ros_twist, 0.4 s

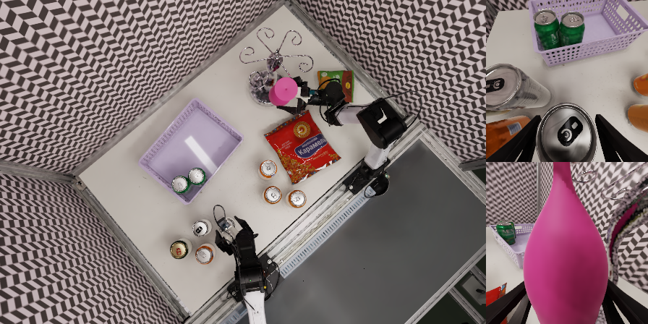R 431 -217 152, 72 70 0, 69 -70 19, 81. L 206 239 122, 71 -6 -70, -9 -100 0, 75. Camera 210 164 1382, 10 -9 -99, -66 -75 0

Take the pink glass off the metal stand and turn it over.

right_twist: {linear: {x: -0.001, y: 0.001, z: -0.001}, angular: {x: 0.00, y: 0.00, z: 0.00}}
right_gripper: {position: 0.075}
left_twist: {linear: {x: 0.000, y: 0.000, z: 0.000}, angular: {x: 0.00, y: 0.00, z: 0.00}}
left_gripper: {position: 0.076}
